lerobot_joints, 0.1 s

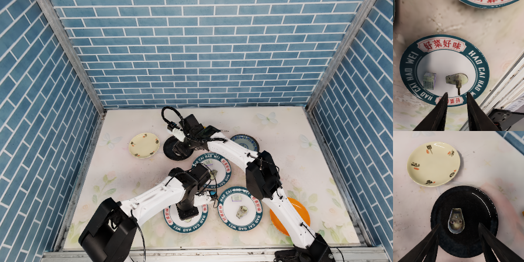R joints 38 149 136 -39 -8 -11, 497 106 61, 39 47 -79, 78 -63 0, 63. L joints -47 96 65 -60 0 30, 193 97 63, -3 1 -100, -97 -22 2, 32. Camera -78 74 899, 61 -5 -79, -10 -99 -1
{"right_j1.pos": 38.0, "right_j2.pos": 149.5, "right_j3.pos": 135.6, "right_j4.pos": -38.8, "right_j5.pos": -7.8, "right_j6.pos": -11.1, "right_grip.pos": 68, "left_j1.pos": -46.5, "left_j2.pos": 96.2, "left_j3.pos": 65.2, "left_j4.pos": -60.0, "left_j5.pos": 0.4, "left_j6.pos": 30.1, "left_grip.pos": 35}

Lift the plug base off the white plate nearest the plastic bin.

{"right_j1.pos": 38.5, "right_j2.pos": 151.5, "right_j3.pos": 137.2, "right_j4.pos": -40.2, "right_j5.pos": -7.1, "right_j6.pos": -9.8, "right_grip.pos": 67, "left_j1.pos": -47.0, "left_j2.pos": 94.4, "left_j3.pos": 65.1, "left_j4.pos": -60.3, "left_j5.pos": 0.4, "left_j6.pos": 29.2, "left_grip.pos": 35}
